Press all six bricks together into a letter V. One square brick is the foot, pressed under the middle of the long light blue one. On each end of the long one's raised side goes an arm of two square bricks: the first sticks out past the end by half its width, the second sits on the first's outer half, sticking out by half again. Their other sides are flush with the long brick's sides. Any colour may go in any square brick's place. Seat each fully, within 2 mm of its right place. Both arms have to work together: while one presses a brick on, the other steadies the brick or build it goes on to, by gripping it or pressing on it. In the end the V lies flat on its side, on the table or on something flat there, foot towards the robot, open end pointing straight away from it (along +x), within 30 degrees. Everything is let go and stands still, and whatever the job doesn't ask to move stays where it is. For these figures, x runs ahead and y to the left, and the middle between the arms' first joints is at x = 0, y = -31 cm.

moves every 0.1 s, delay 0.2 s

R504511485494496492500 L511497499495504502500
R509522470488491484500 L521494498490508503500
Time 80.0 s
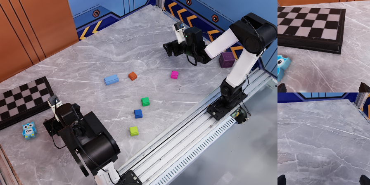C554 R539700472455539580586495551094 L414702373435548560572511569094

R513522454482483477500 L539491502486520511500
R514519443478477472500 L550490505483529518500
R512515439477473472474 L557498505481533522500
R510510440477471473474 L559501507480535524500
R511508441477470475486 L558501508482535526460
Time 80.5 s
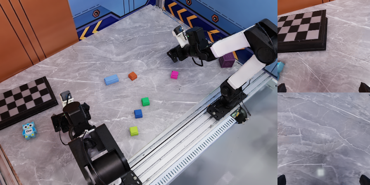C554 R543703461455559568577487562089 L427699375443548566582526552094

R512506440477470476500 L556499508484535527460
R511504440477469478500 L556499508486535528460
R511501440477470481500 L556498508488535528460
R509500449480474485500 L556498508490535529460
R507500456482478488500 L556497508492535529473
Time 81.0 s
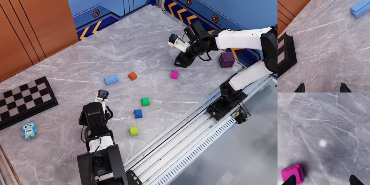C554 R546703444459584536548487587069 L452700378463548580582557504037

R504501468487484492500 L556497508494534530490
R500499478491488495500 L556496508496534530500
R499498486494493498500 L556495510498534530500
R497496492496495500500 L556494511500534530500
R497496494497496501500 L557492514504534530500
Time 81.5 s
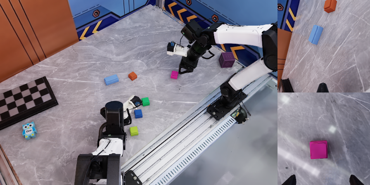C554 R548703433465593514528496596069 L478701380488547587550579464000

R496495495498497501500 L558487518508535528500
R496495496498497501500 L550490517510530523500
R497495496498498501500 L542494516511526519500
R497496496 L526500511508519513500
R498498496 L513503509506513508500
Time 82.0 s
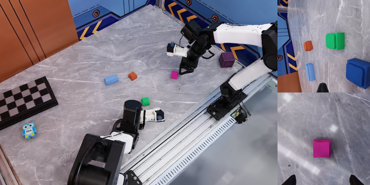C554 R548703433465593512526497597069 L499706381511550586502587450000

R499499497 L507496508506507503500
L505493507505504501500
L503491506505502500500
L502492505504502499500
L502493504503502499500
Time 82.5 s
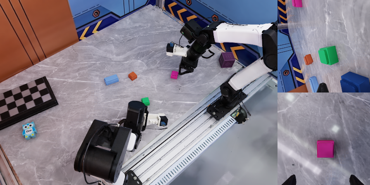C554 R547702432464593510525499597069 L503709382517549585487587453000

L502494503
L501495503
L500496503
L500497502
L500498502
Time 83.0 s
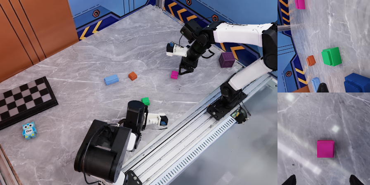C554 R547702432464593510525499597069 L504708382519547586486588454000

L500498501
hold
hold
R491507507502501501500 L499501504501500500500
R482515513503501503500 L497504507503500499500
R479522514503501503500 L496508506501499500500
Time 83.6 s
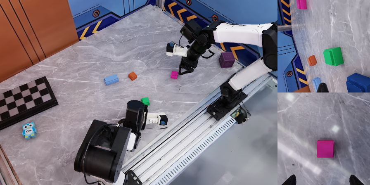C554 R547702432464593510524499597069 L503708383520547586487588455000

R480525514503502502500 L495510504
R489529508502502501500 L498504502
R497533503 L498502501
R504531500 L500501499
R505525499500502499500 L500501498
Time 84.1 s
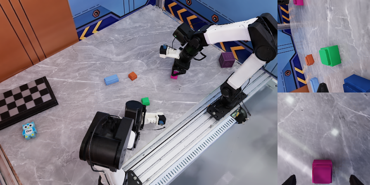C554 R540710435462592511523498597069 L502711385519546587487589456000

R504518500500502498483 L500503497
R505514499500502498483 L500504497
R506512498500502498491 L500504497
R507510497 L499504497
R507509497499502497500 L499504497
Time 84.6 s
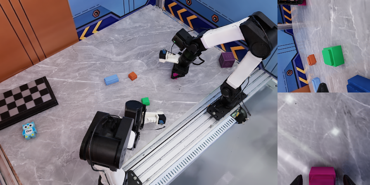C554 R540716435462592510523499597052 L502710385519545587487589457000

R507509497499502497500 L500503497
R508508497499502497500 L500502498
R508508497499502497500
R507507498
R505505499
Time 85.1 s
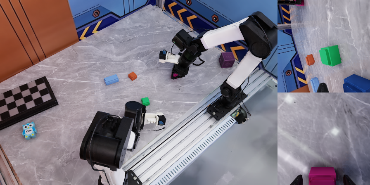C554 R541717435463592511524498597052 L502711384519546587487589456000

R502503500
hold
hold
hold
hold
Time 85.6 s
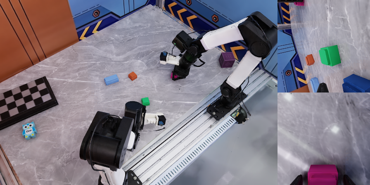C554 R542718434465593510525499597052 L502711384519546587487589456000

R501500499500500500468 L500499501
R502500498499500500468 L500498502
R503493498499500499483 L501496510501499500500
R504486497498500498490 L502494518503498499500
R494478487499497498490 L504493524504497499500
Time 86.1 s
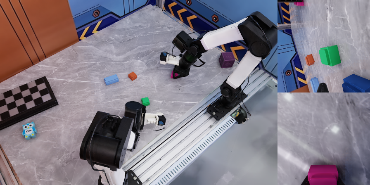C554 R542719434465593510525499597031 L502711384519546587487589456000

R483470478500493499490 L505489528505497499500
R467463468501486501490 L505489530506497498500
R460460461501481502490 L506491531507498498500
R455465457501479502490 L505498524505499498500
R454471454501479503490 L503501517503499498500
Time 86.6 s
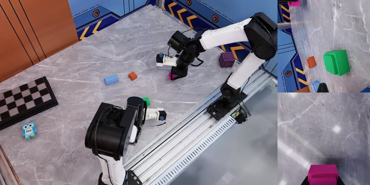C554 R536712426466594506514499599031 L503712391517545588487589457000

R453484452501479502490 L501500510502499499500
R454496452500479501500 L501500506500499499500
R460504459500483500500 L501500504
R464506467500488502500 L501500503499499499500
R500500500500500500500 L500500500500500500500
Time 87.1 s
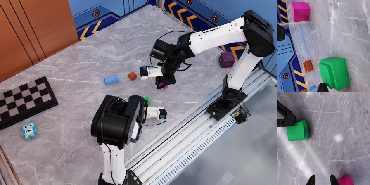C554 R518706406464593495482499598020 L503716394517546587487589456000

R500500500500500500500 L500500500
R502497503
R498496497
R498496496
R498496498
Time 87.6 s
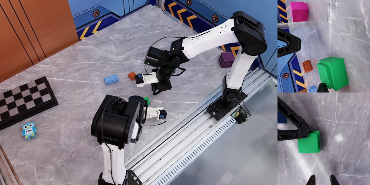C554 R515709402467594493477499597020 L503716394517546587487589456000

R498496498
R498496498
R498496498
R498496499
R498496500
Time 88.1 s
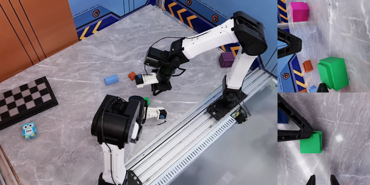C554 R515709402467594493476499597020 L503716394517546587487589456000

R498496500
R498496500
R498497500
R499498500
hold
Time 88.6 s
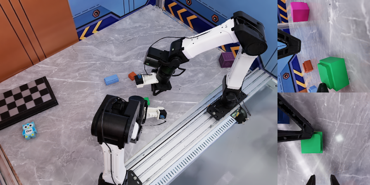C554 R515709402467594492476499597020 L503716394517546587487589456000

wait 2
R510492499494490498500 L499499498498500500500
R520484497489481495500 L498499496497500501500
R527474503480471499536 L496495483496499501500
R531468509473466505536 L494489470496499500500
R532474516471467515519 L494484472499499499500
R531482517471469523500 L497482482501499499500
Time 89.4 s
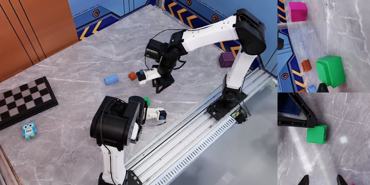C554 R518703405470593479462509592046 L503716391517548586486588454000

R530498516475475530500 L499489492
R526505517478480536500 L499496495
R523510517484488540500 L499500496
R522515515488494541500 L499501497
R518516509491499536500 L499499498
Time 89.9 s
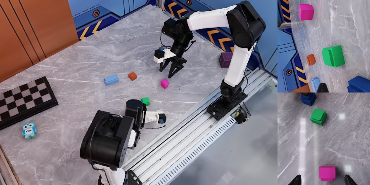C554 R528699422453572449437514577056 L502710386517546587487589456000

R513514507494503531500 L499499498
R509510502496504521500 L499498499
R508508498495504513500 L499498499
R505505495494503507500
R503504493493502504500
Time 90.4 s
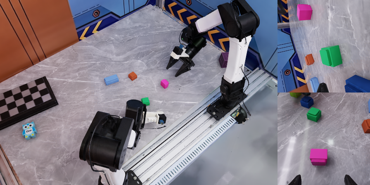C554 R536706429431549446437496577056 L502710385517547587487588455000

R503503491492502502500
R504503490492502501500
R504503490491502500500
R504503490491502500500
R503502491492502499500
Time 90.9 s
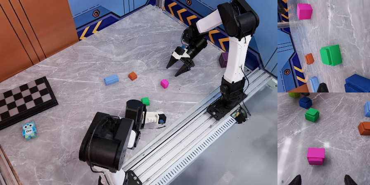C554 R536706430429546447437491577056 L502710385517547587488588454000

R503500493494501499500
R502499496496501499500
R501499498
hold
hold
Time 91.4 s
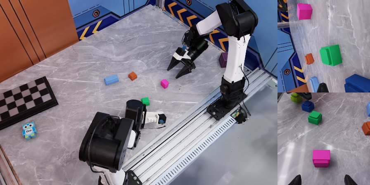C554 R536707427428542445438496578056 L502710385517547587488588454000

hold
R494509497501501500500
R488516495502502499500
R483520494503502500500
R478519495504502501500
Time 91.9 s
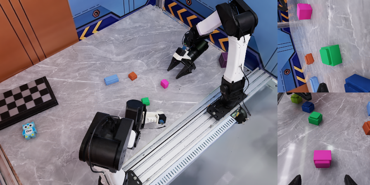C554 R537708426428542445439498579056 L502710385517547587488588454000

R477516498505502503500
R479514499504501503500
R481510500504501503500
R484508500503501502500
R489506500503500502492
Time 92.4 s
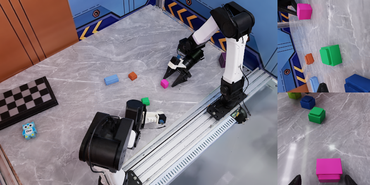C554 R531715421428543445439500579056 L502710385517547587488588454000

R491503500502500502492
R493502502502500502500
R494501502
R494500503502500502500
R495499503503499502500
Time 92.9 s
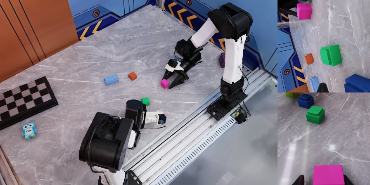C554 R529717419428543445439501580048 L502710385517547587488588454000

R495499502503499502500
R495499502503499502500
R495499503503499502500
R496499503
R498499503
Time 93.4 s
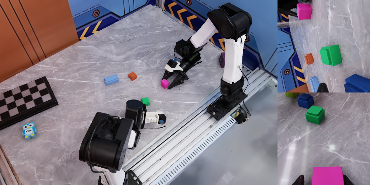C554 R529717419429543445439500579048 L502710385517547587488588454000

R498499502
R499499502
R499499501
hold
hold
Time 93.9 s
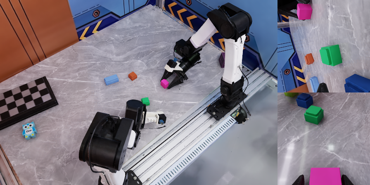C554 R528717420428543445439498579048 L502710385517547587488588454000

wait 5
R500499500499500500472
R501499499499500500472
R503493498498501497485
R505487496496501495490
R508480496494500485490
R510476497494500475490
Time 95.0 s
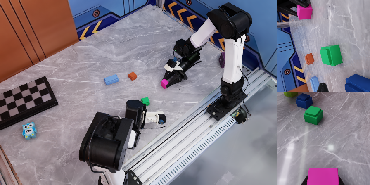C554 R528717419428543445439499579030 L502710385517547587488588455000

R513474497495499463490
R519475494495500454490
R522476494497501449490
R524476495500502447490
R525476497504504448490
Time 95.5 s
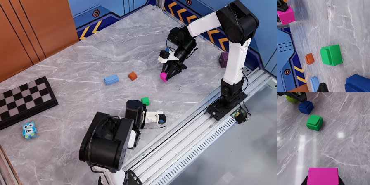C554 R527705421443560443440518578030 L502710385517547587488588455000

R526476499508505449490
R525491502513506451490
R523506506516506452490
R521526508520507454490
R519536512524507456490
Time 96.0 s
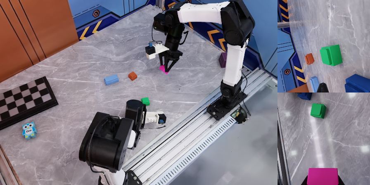C554 R526693421479585452456536583030 L502710385517547587488588455000

R517538514530506460490
R514535517534505464490
R511533518537503470490
R508531519539501474490
R506527516533500481490
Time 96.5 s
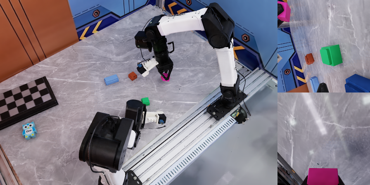C554 R529705420522595477476528593030 L502710385517547587488588455000

R504523513527499486490
R504518511517499492490
R505516509509499495490
R507513508505499495490
R510512507504498494490
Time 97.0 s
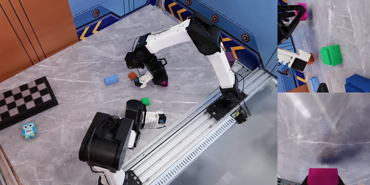C554 R528714419538592504478505597030 L502710385517547587488588455000

R511509507504498494490
R511507507504498495490
R510505507504498495490
R509505507504498495490
R509504507503498495490
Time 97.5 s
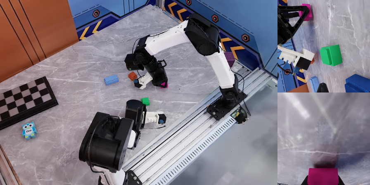C554 R528717420539592504479504598030 L502710385517547587488588455000

R509504507503498495490
R509504506503498495490
R507503505502498496490
R504501503
R502500501
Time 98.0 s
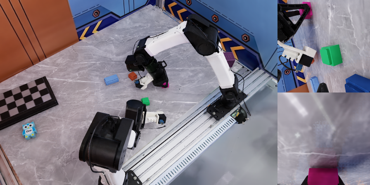C554 R529717421541591507477503597030 L502710385517547587488588455000

hold
hold
hold
R500501499499500500524
R499503498498500501524
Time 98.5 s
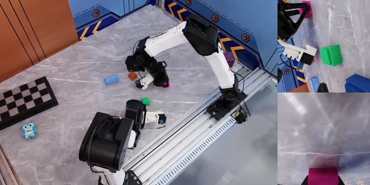C554 R530717421542590508477502597030 L502710385517547587488588455000

R495504496495501508523
R491504494492502516507
R486500495488503529500
R480497495485504539500
R478493496486502545500
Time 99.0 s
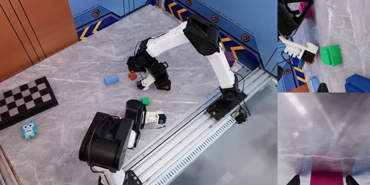C554 R531719421539592506476503597059 L502710385517547587488588455000

R473489498488500548500
R472486500493497549500
R471483503496495549500
R473482506500495544500
R475481508503495538500
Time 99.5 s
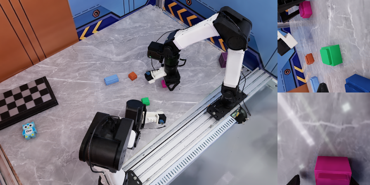C554 R535719420497600491480508598059 L502710385517547587488588455000

R476486508504497527500
R478489508504498518500
R478493507503498513500
R481497506502499511500
R485499504501499509493
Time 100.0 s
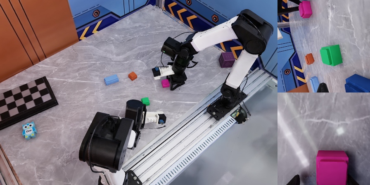C554 R535718420472595491476502597059 L502710385517547587488588455000

R487499502500499507493
R487497502500499507495
R489496501499499506500
R489496501499499506500
R489496500499499506500
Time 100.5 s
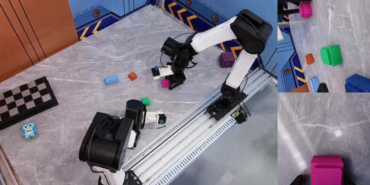C554 R533719421469595492476500597052 L502710385517547587488588455000

R489496500499500506500
R489496500499500506500
R491497500500500505500
R493497501500500504500
R495497501500500503500
R497497501
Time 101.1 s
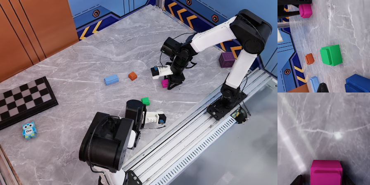C554 R532719421466594491475500597052 L502710385517547587488588455000

R499498501
R500498502
R500498501
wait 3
R501499500500500500468 L500499501
R502499500500500499468 L501497502501500499500
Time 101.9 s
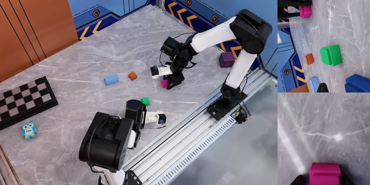C554 R531719421464593491475500597052 L502710385517547587488588455000

R502492499500500499483 L503495509503500499500
R503483499500500499490 L505493516505500498500
R501482501500501500490 L506493522506500498500
R497484504501502501490 L507494525506501498500
R486483493501504500490 L507495527506500498500
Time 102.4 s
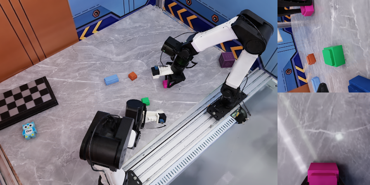C554 R532717420466593490476501597031 L502710387517545587488589456000

R477478480500505498490 L507498528505500498500
R461471464501504499490 L506504523503501499500
R451469454501504501490 L504507517
R455480456501503501490 L503509508499501500500
R462494461500503500490 L501510503497501500500
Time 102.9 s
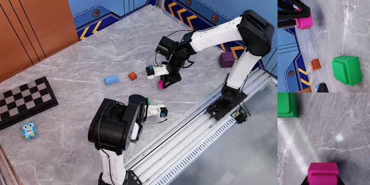C554 R523709412465593490474501597031 L504711394517542589489591460000

R479509476500503497490 L501508501497501500500
R488515487501503497490 L501510500496501500500
R491509497502503499490 L501511500496501501500
R491504501503502501490 L501512499496501501500
R493502503503502501490 L501511500496501501500
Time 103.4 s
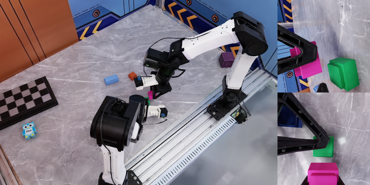C554 R514708398466593488472503596031 L504713395517543589488590459000

R493502502 L501511500496501500500
R494502502 L501509500496500500500
R495502502 L501509500496500500500
R495501502 L501509500496501500500
R496500502 L501507501
